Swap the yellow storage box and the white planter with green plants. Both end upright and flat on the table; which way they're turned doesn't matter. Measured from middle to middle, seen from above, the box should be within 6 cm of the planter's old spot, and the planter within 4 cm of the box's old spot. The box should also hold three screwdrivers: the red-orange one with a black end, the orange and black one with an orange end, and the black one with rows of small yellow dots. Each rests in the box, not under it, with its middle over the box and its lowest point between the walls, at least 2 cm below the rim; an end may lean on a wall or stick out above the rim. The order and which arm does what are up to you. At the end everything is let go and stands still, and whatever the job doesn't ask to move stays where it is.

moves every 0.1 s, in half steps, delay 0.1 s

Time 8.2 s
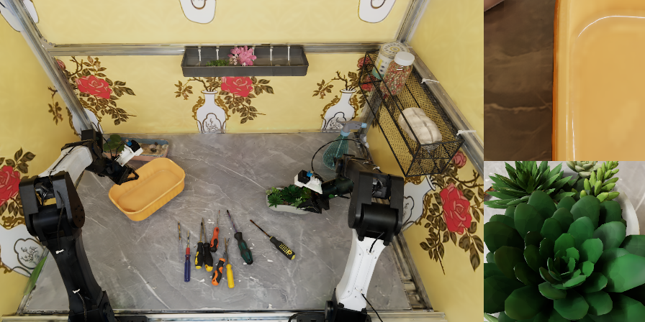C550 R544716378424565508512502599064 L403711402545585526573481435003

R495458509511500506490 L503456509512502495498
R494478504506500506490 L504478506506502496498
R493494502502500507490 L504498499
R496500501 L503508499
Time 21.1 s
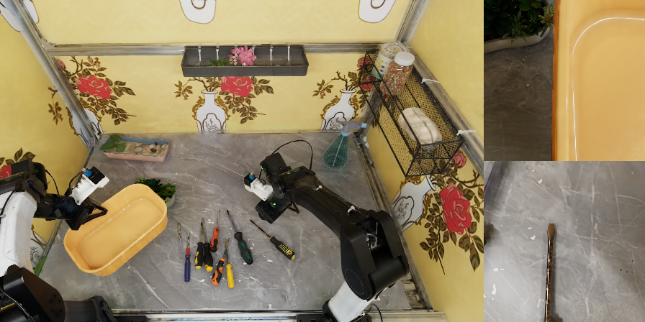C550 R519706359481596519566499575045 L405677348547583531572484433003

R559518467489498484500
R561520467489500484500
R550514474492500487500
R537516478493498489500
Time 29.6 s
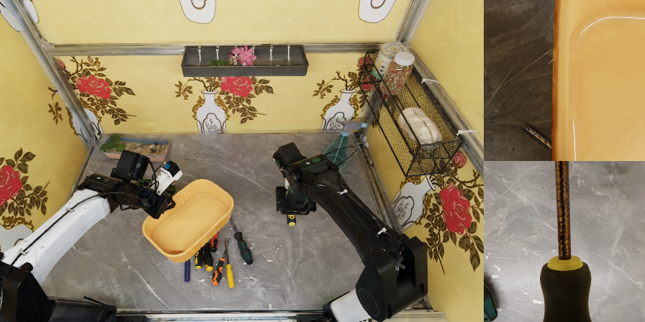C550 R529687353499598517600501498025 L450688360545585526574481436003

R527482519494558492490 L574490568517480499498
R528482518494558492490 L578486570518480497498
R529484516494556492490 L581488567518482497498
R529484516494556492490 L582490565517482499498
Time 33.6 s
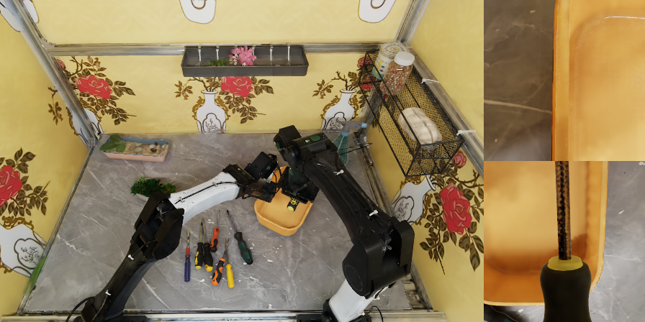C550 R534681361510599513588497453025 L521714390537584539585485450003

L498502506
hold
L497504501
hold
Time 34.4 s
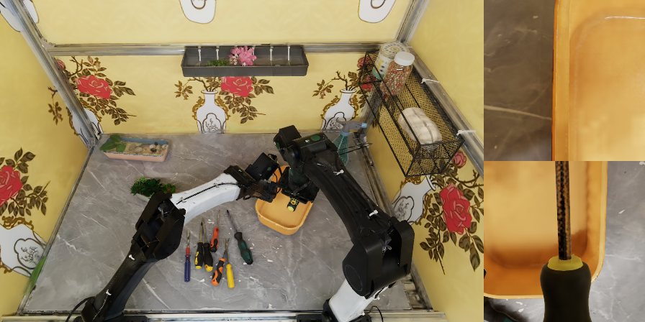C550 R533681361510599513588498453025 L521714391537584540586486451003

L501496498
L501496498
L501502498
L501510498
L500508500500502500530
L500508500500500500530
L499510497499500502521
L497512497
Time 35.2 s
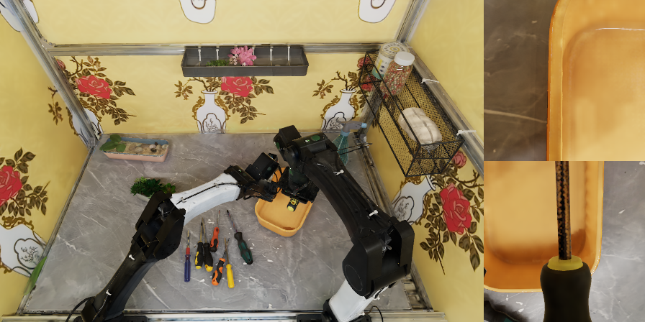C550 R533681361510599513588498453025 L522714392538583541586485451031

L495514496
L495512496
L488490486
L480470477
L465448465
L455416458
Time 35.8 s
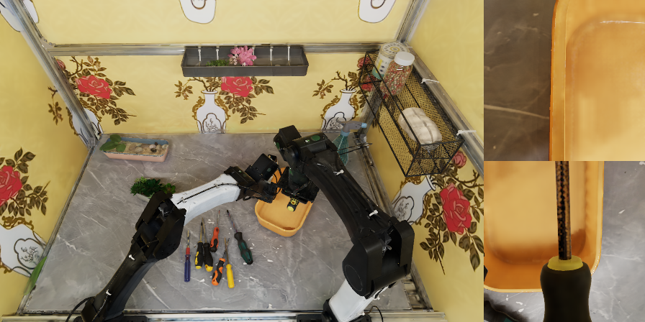C550 R533681361510599513588498453025 L520716390536584540586486451032

L468404469
L463398471506502494500
L452414467506502496500
R502522507499500497490 L428440457
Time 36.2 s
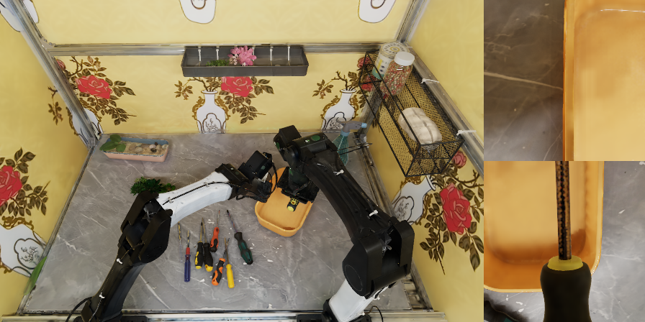C550 R533681361510599513588498453025 L515707385536585539586486451032

R503542516497500495490 L425444459
R505564525494500492490 L420446468506502496500
R505576535495500490490 L418448475508502494500
R508582540496500486490 L419452478509502492500
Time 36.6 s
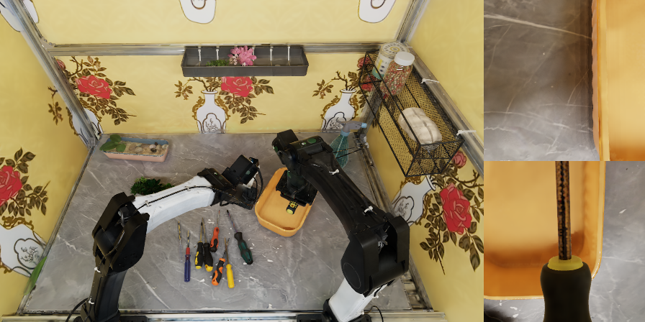C550 R533688362512599509588494453025 L501703377534586538587487452032

R512582542498500487490 L420458476509504492500
R511580537500500487490 L422460475508504494500
R512580535502500488490 L423460473508504494500
R510584528503500490490 L423462473508506494500
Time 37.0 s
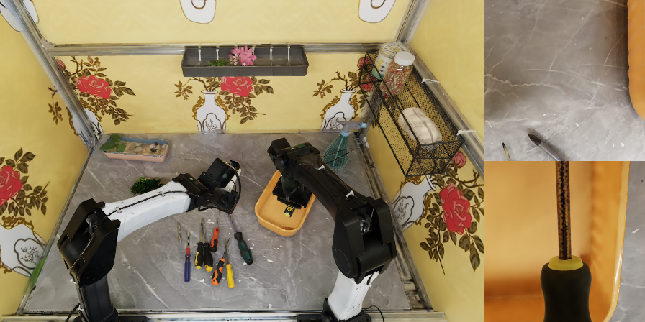C550 R534700365516599506588488454025 L489701373534586538587486453032

R508584526502500492490 L421464470508506494500
R508586521504500493490 L421468470508506496500
R508586521506502496490 L422470468508506496500
R507584517506502496490 L422472468508506496500
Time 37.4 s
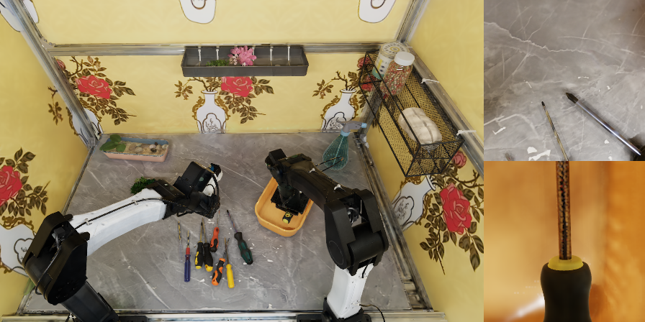C550 R535715366519598504588485455025 L474699367535585539587486453032

R505582518507502498490 L421474466506506496500
R505556518507502498490 L419476465505506497500
R505532518507502498490 L419478463505508497500
R505510516507502498490 L419484459503508499500
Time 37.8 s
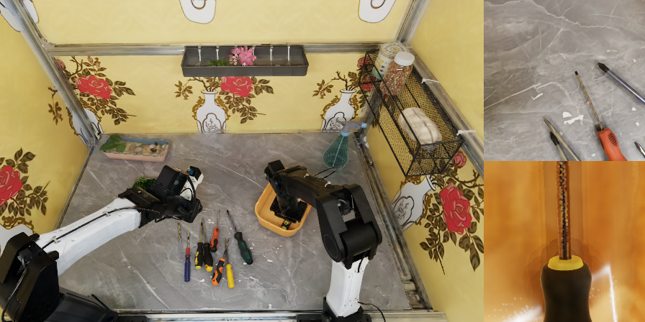C550 R535725367518598505588486454025 L462696364536584541588485454032

R507506511 L418488454500510500500
R509506505 L419490451499510502500
R510506501 L420492449499510502500
R510506501 L421494447499510502500
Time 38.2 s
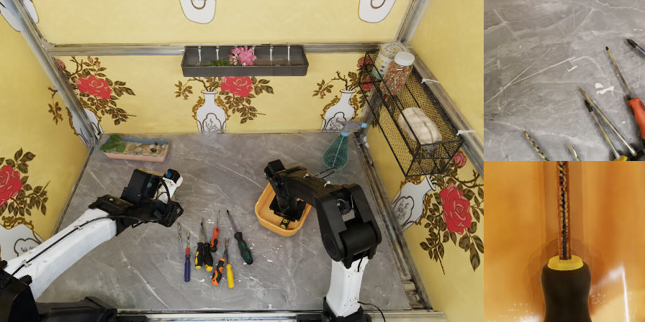C550 R534725369518598508588488454025 L447694359536583543588485455032

R507506498 L421496445497512501500
R504504499 L423498445497512501500
R503504499 L426500442496514501500
R501502498 L455502452496514501500
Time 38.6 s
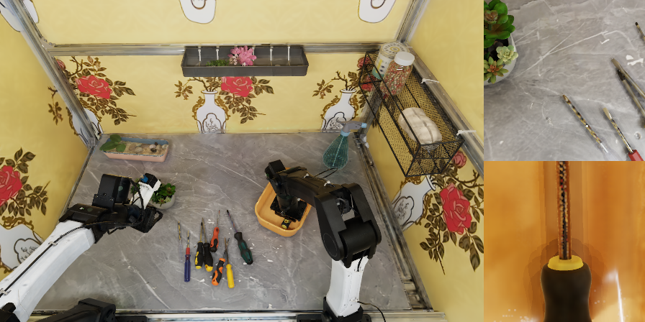C550 R535726369519598507587486453025 L432693354535583544589486456032

L465502453496516499500
L468502456496516499500
L464502457496512499500
L476500463498510499500
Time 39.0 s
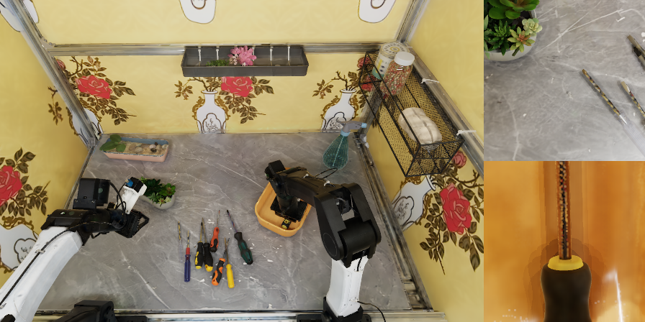C550 R536726369520598507587486453025 L424692351535583543588486455032

L486500464499512497500
L490500467499512497500
L487502468499510497500
L491502470499510497500
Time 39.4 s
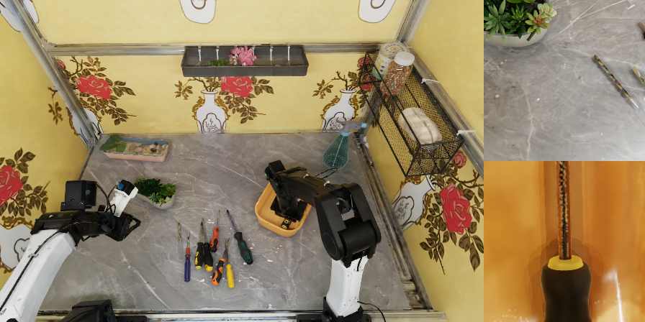C550 R536726369520598507587486453025 L420692349535584542588486454032

L492500472499510496500
L494498473499508496500
L494498473499508496500
L498498474499508496500
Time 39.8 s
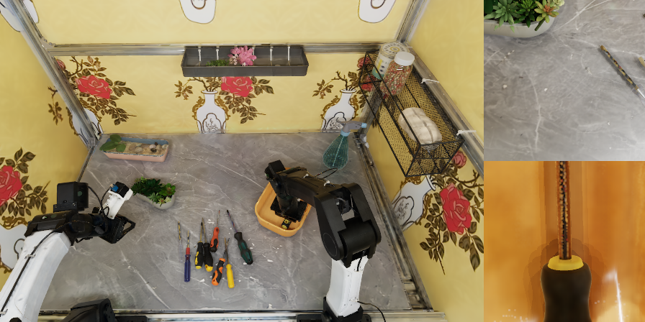C550 R536726369520598507587486453025 L417692347536584541587485454032

L503496478501508496500
L508496482501508496500
L512496483501508496500
L511496485501506496500
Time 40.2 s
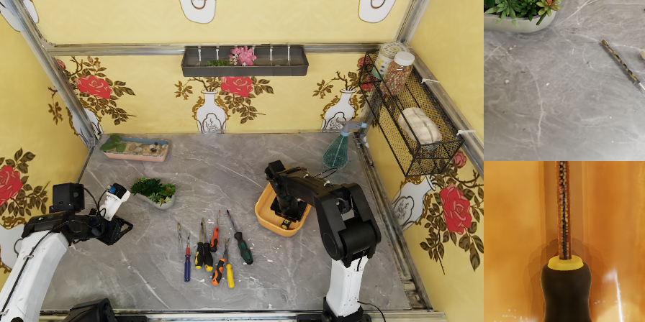C550 R536726369520598507587486453025 L416692346536584541587486453032

L509496484499506496500
L509496484499506496500
L509498486
L505498491
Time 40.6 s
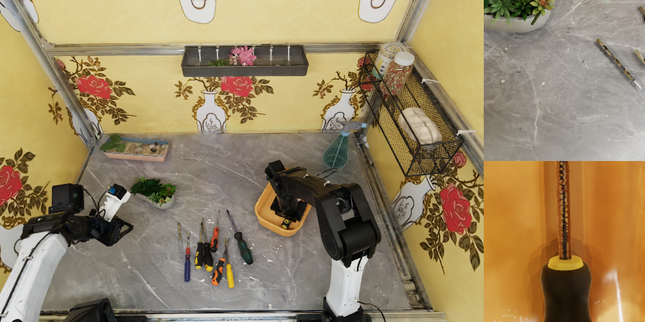C550 R536726369520598507587486453025 L417692345538583541586485451032

L504500495
hold
hold
hold
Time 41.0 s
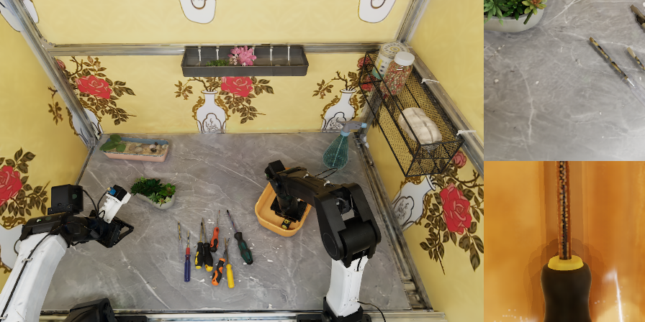C550 R536726369520598507587486453025 L417692344539583540585484450032

hold
R500498500500500500514
R500498500500500500509
R500500500498500499508
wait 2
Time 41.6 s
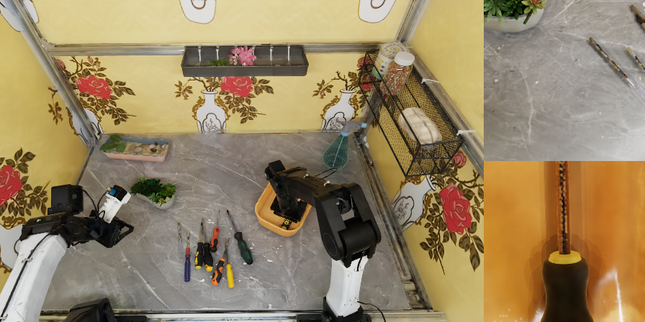C550 R536726369520598507587486453034 L417692344539583540585484450032

hold
R499474502
R499452502
R493414502
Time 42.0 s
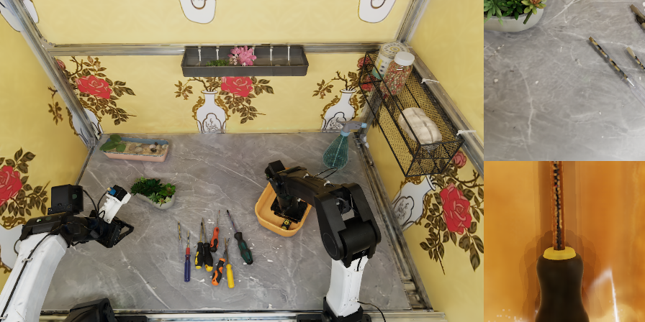C550 R536724368520598505587484454034 L417692344539583540585484450032

R492388499504498501500
R478384482506496502500
R467392466505494504500
R450424446501492503500
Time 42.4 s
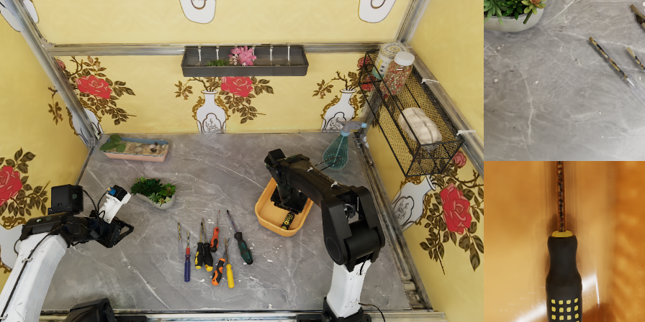C550 R534712369520598507588486454034 L417692344539583540585484450032

R442448439501492504500
R436470437501494504500
R434478438504496508500
R434488437504496508500
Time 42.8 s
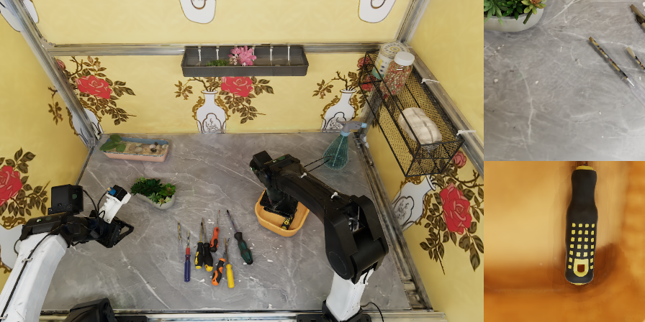C550 R525705361519598509591486460034 L417692344539583540585484450032

R435492435502496507500
R434494438504498508500
R434492438503498509500
R436492437503498509500
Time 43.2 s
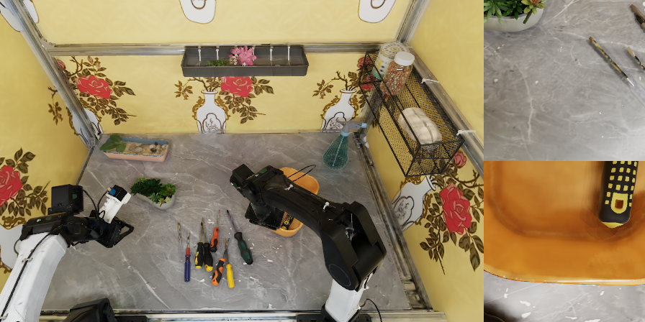C550 R514706351517598510593487465034 L417692344539583540585484450032

R436492439503498509500
R434492438503498509500
R434494438503498509500
R433494440503498509500
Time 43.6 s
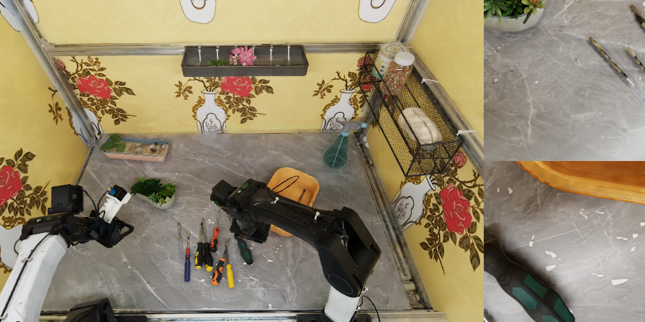C550 R502706340515598512595489470034 L417692344539583540585484450032

R433494442503498509500
R429496445503498509500
R427496447501498509500
R424500448501498509500
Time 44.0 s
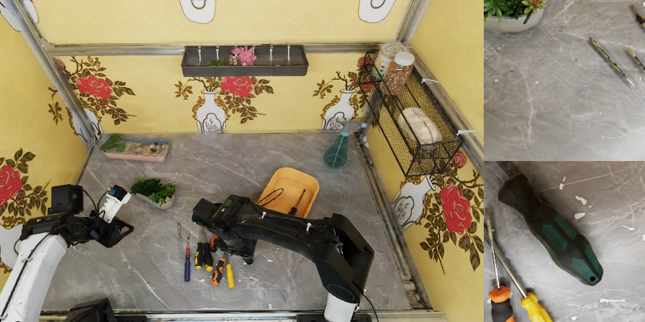C550 R492706330512598514596492475034 L417692344539583540585484450032

R427500447501498509500
R447498462499500508500
R454504468499500508500
R456506473499500508500
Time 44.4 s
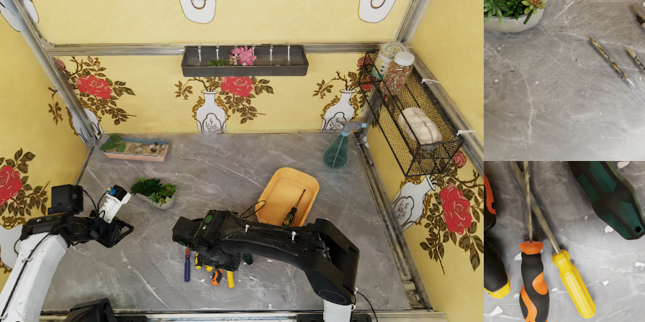C550 R484707324510598514597493477034 L417692344539583540585484450032

R453510470502498507500
R456508473502498507500
R466510483502500507500
R473512493501502509500
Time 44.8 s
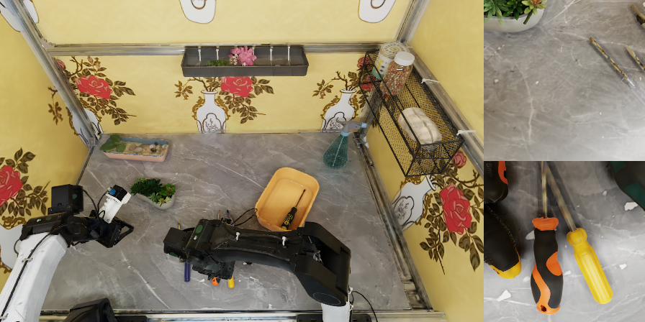C550 R479709319510598515598494479034 L417692344539583540585484450032

R477514494502502507500
R479516493
R484520491
R487522489
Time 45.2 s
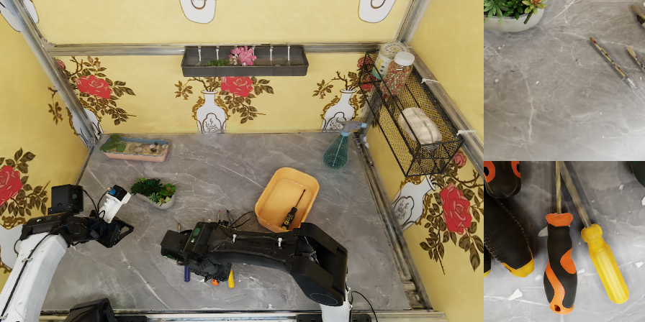C550 R477711319507599515597496478034 L417692344539583540585484450032

R489524490
R492520491
R494516492
R496510492
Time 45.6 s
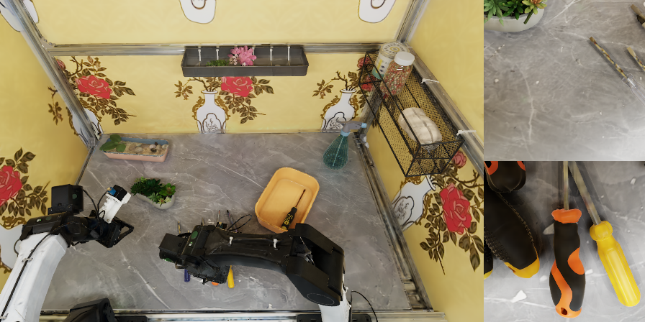C550 R475713319507599515597497478034 L417692344539583540585484450032

R496508492
R498508493
R498508493
R500508494
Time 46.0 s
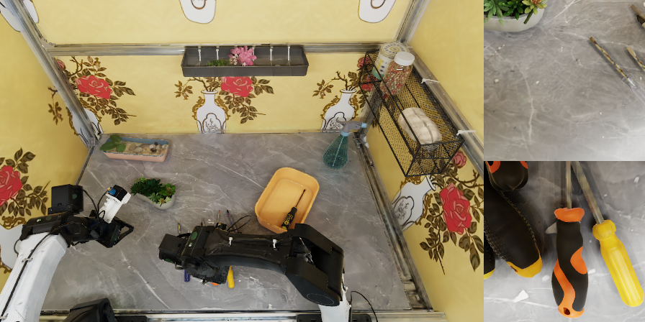C550 R475713318507599515597497478034 L417692344539583540585484450032

R499506496
hold
hold
hold
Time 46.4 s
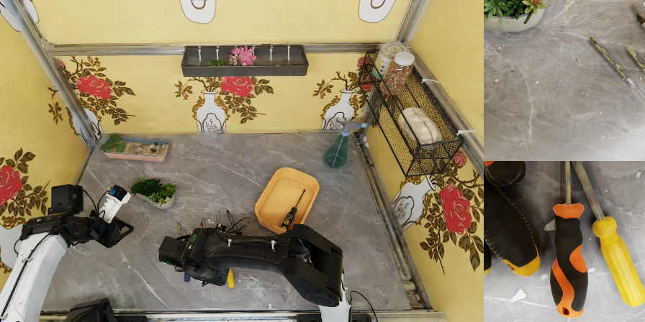C550 R475714318507599515597497478034 L417692344539583540585484450032

hold
R502518501498498499500
R501538503
R501554503497496501500
R499558504
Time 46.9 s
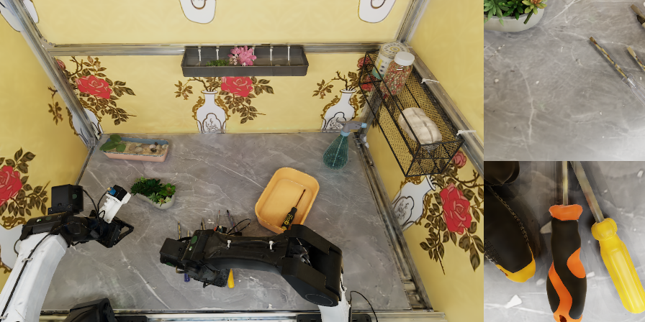C550 R476718317508599515597496478034 L417692344539583540585484450032

R494548506
R487538508500498506500
R487528508500498506500
R492522506
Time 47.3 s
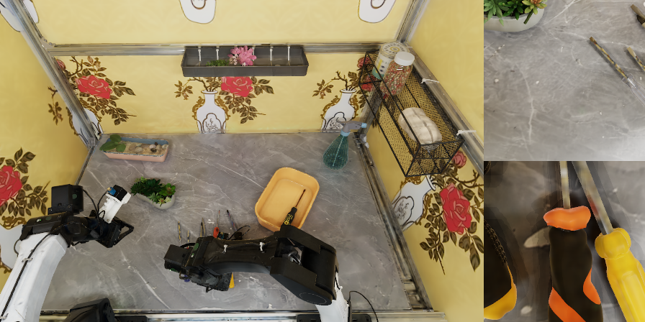C550 R476726317508599515598496479034 L417692344539583540585484450032

R494512506
R494504504
R496500505
R499500504
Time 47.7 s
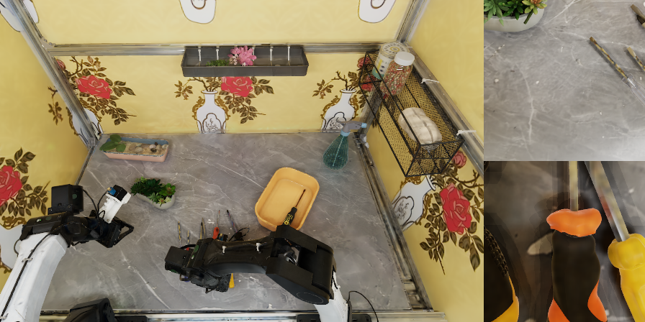C550 R475728317506599515598497479034 L417692344539583540585484450032

R501500504500498500466
R501500504500498500466
R501500504500498500476
R499500502500498500476
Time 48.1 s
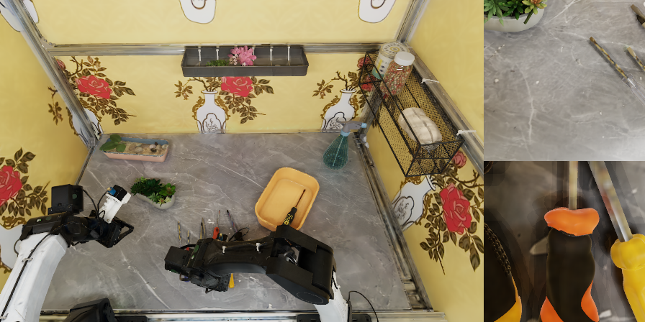C550 R475728317506599515598497479025 L417692344539583540585484450032

R499500502500498500476
R499488502
R499476502
R499452502
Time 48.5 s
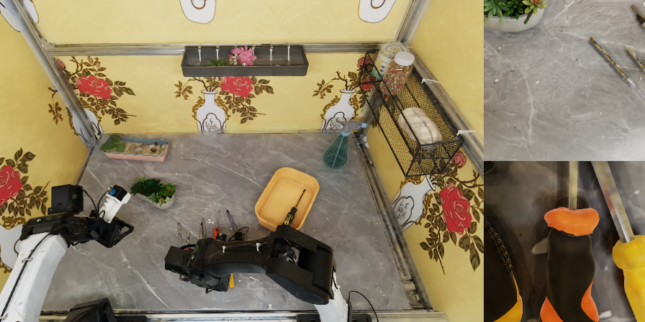C550 R475728317506599515598497481025 L417692344539583540585484450032

R499428502
R497398503
R497376503
R501374503
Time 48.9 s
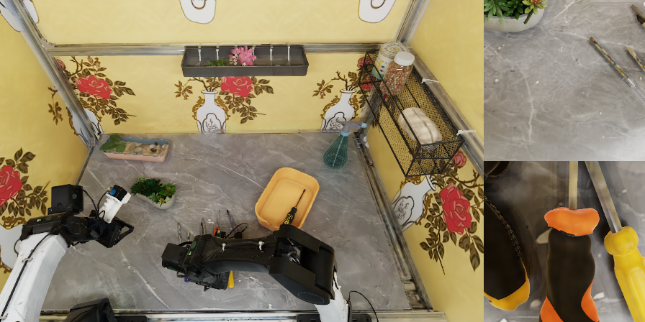C550 R475722317508599514598495481025 L417692344539583540585484450032

R508382501
R515418499
R518448497
R515464499
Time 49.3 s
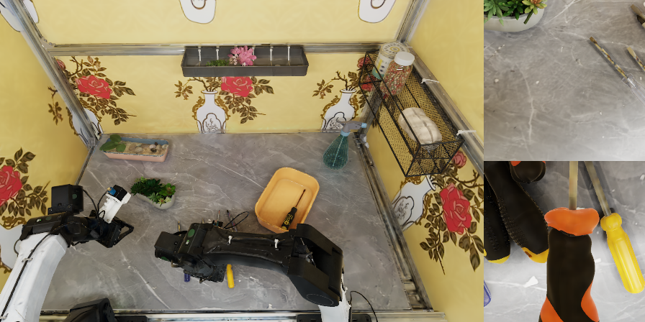C550 R474709318506599515598497481025 L417692344539583540585484450032

R509468499
R502468501
R499468502502502507490
R497470501502502507490
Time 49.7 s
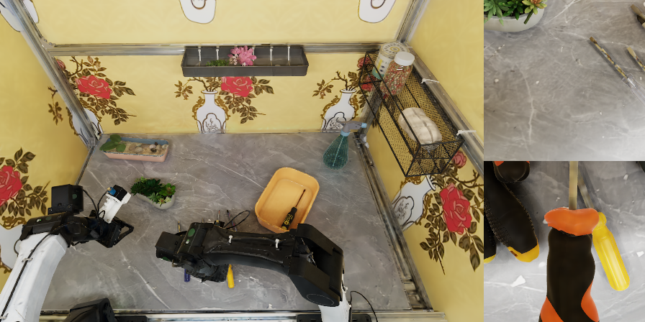C550 R476708317508599514598494481025 L417692344539583540585484450032

R497476501503502505490
R497488501
hold
R500504500
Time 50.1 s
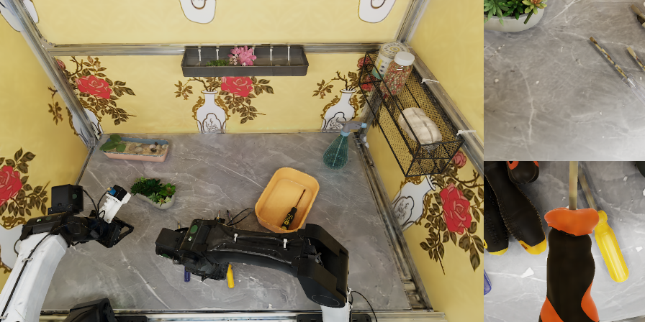C550 R475704317506599515598497481025 L417692344539583540585484450032

R500504500
R500504500
R500504500
R500504500
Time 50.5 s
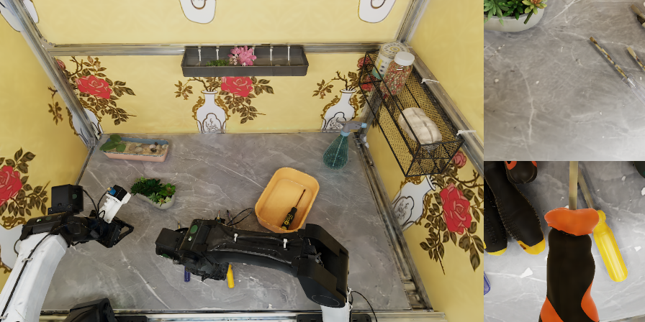C550 R475704317506599515598497480025 L417692344539583540585484450032

R499504502
R499504502
R499504502
R499504502
R515504520500502500490
R532504536500504500490
R550504554500508500490
R560500562499506502490
R560492562503504505490
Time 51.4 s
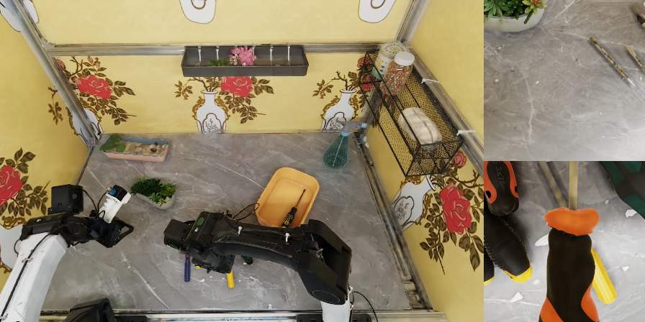C550 R480706324508599514597495475025 L417692344539583540585484450032

R556490560503504505490
R557492558503502505490
R556496560501502504490
R558498561501502503490
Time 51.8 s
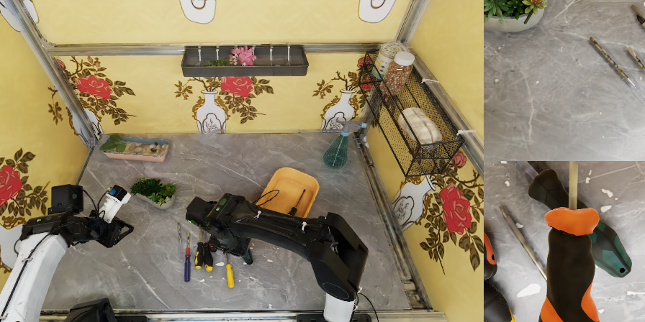C550 R490705335508599514595497468025 L417692344539583540585484450032

R556496560501502504490
R555496558501500504490
R555496556501500504490
R553496555501500504490
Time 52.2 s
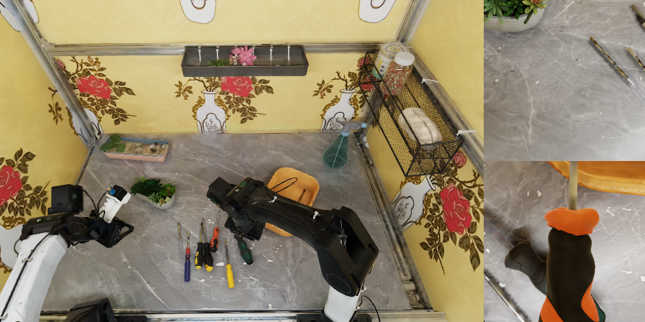C550 R500705346510599514593496462025 L417692344539583540585484450032

R552498555500500506490
R551496557500500506490
R550496558502502507490
R547496562502502507490
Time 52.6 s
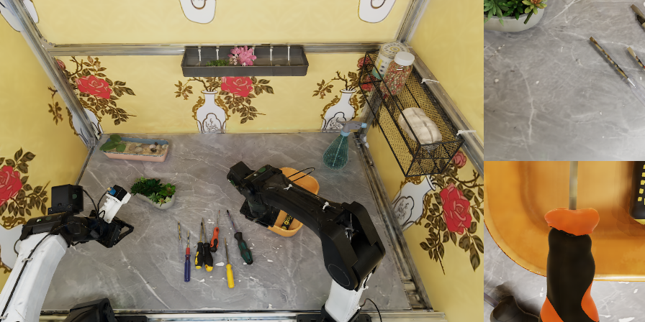C550 R511705356510599513590496457025 L417692344539583540585484450032

R544494565502500507490
R541502568502500507490
R539514567500500506490
R531542554
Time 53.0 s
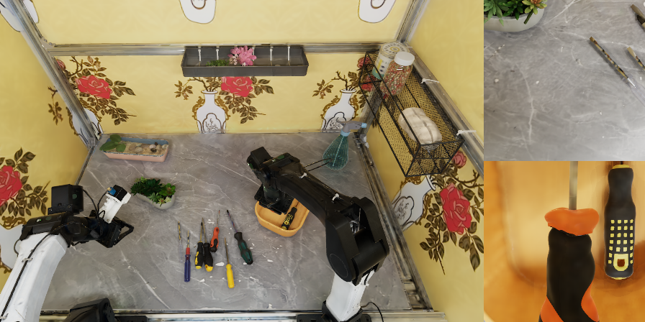C550 R521704366510599514588498452025 L417692344539583540585484450032

R521560547501496504490
R503550528501492504490
R495558515501492504490
R491560508500494506490
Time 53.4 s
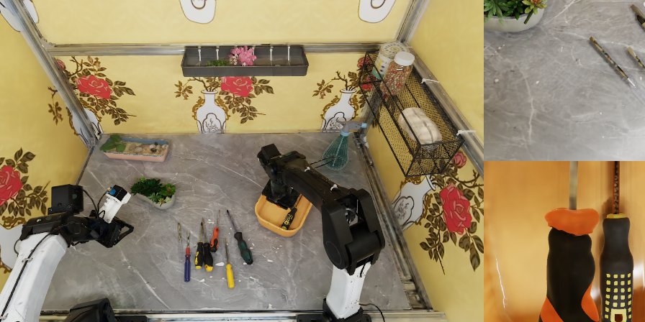C550 R526710373510599513587497451025 L417692344539583540585484450032

R492564504500496506490
R492552504499496504490
R492544506501496504490
R494540506501496504490
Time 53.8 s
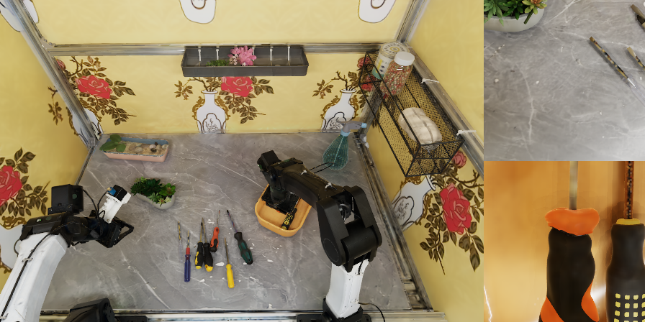C550 R525717373510599513587498451025 L417692344539583540585484450032

R495540503
R496540501
R496538499
R496536499
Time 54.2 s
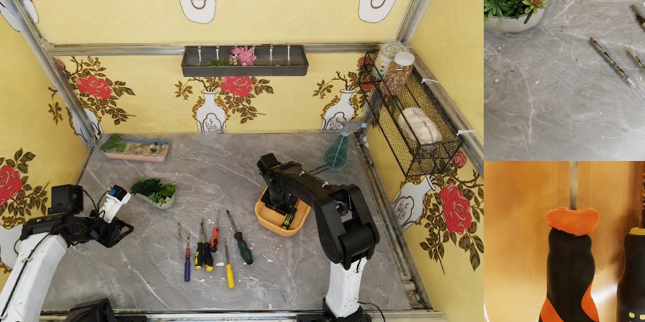C550 R525720373510599514588498452025 L417692344539583540585484450032

R496536499
R496534499
R497528497
R497522495
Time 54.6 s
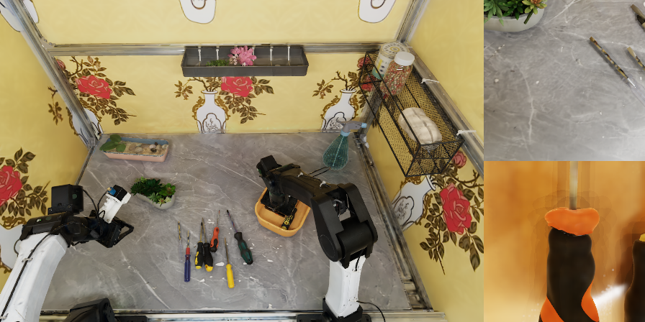C550 R525723374510599514588498452025 L417692344539583540585484450032

R497518497
R497518495
R497518495
R497518495
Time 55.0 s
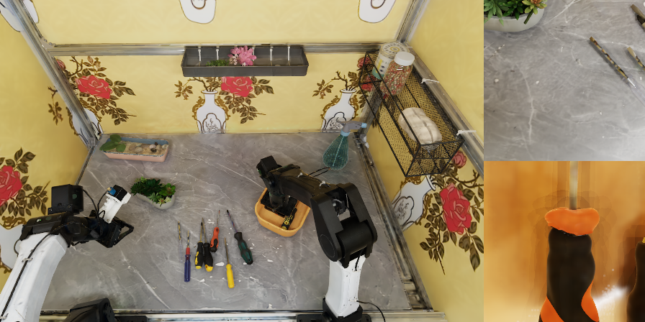C550 R525723374509599514588499452025 L417692344539583540585484450032

R499516496
R499510496
R498504499
hold
